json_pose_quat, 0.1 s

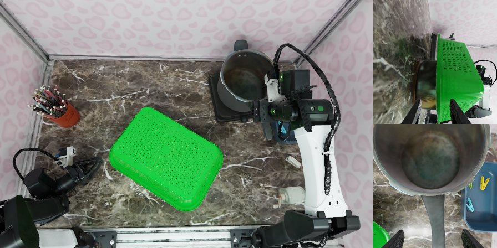R 420 -293 239, 38 1 -92, 10 -99 3, 75. L 275 275 85, 62 -78 -9, 6 -6 100, 38. Camera 150 0 920, 31 -5 -95, -1 -100 5
{"right": {"position": [0.420, -0.293, 0.239], "rotation": [0.004, 0.980, 0.053, 0.194], "gripper": 0.075}, "left": {"position": [0.275, 0.275, 0.085], "rotation": [0.638, 0.694, 0.249, 0.221], "gripper": 0.038}}

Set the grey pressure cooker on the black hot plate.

{"done": true}
